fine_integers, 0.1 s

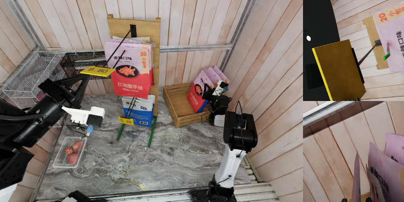R 549 -401 232, 99 4 15, 10 -92 -39, 19. L 221 146 611, 76 -61 21, 39 19 -90, 2. Camera -94 -9 858, 66 -4 -75, -8 -100 -1
54883,-40137,23205,-18200,3294,-21057,1920,22108,14563,61093,-3757,14977,-15171,208

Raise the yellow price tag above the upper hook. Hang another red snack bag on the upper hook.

54886,-40123,23205,-18199,3292,-21055,1908,22153,14829,61682,-3600,14756,-15097,196
